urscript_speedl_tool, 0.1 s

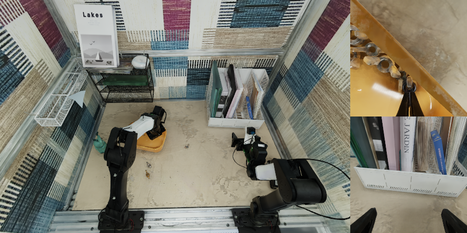R 358 781 490, 0 22 97, 100 -3 1, 89. L -126 868 547, -3 96 26, 84 -12 53, 4. Camera 891, -1 78 62, 100 1 0

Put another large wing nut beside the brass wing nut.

speedl(in_tool([0.000, 0.000, 0.000, 0.00, 0.00, 0.00]), a=5) # right
rq_move(0) # right
speedl(in_tool([-0.005, 0.004, -0.023, 0.00, 0.00, 0.00]), a=5) # left
rq_move(255) # left
